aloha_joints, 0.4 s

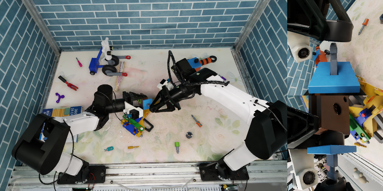R joints 31 93 73 -50 -54 44, 223 -12 189, -25 80 -55, -18 -60 -78, 30. L joints -26 87 31 37 48 69, 274 30 148, 24 -94 -23, -61 3 -79, 48. Camera -100 31 833, 51 0 -86, -2 -100 -1
[-0.453, 1.515, 0.533, 0.648, 0.839, 1.202, 0.52, 0.536, 1.627, 1.272, -0.880, -0.940, 0.760, 0.33]

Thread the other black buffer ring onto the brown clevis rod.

[-0.453, 1.515, 0.533, 0.648, 0.839, 1.202, 0.37, 0.526, 1.655, 1.324, -0.946, -0.931, 0.766, 0.16]
